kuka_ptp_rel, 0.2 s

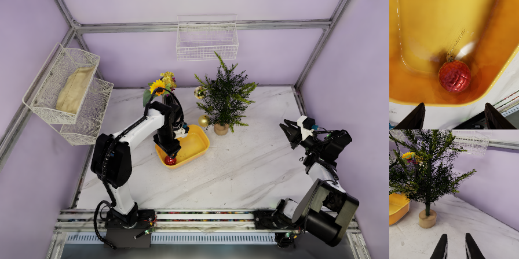R joints -35 70 28 36 -75 -16, 317 -321 234, 76 65 -4, 64 -75 18, 19. L joints -28 106 85 -78 4 19, 264 154 105, -17 1 -99, -72 -68 11, 66. Camera -128 16 908, 53 2 -85, 0 -100 -3

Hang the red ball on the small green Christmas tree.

R: GRIP(19.7)
L: PTP_REL {A1 -0.20, A2 0.95, A3 -3.40, A4 3.63, A5 -0.41, A6 0.53}
L: GRIP(65.1)
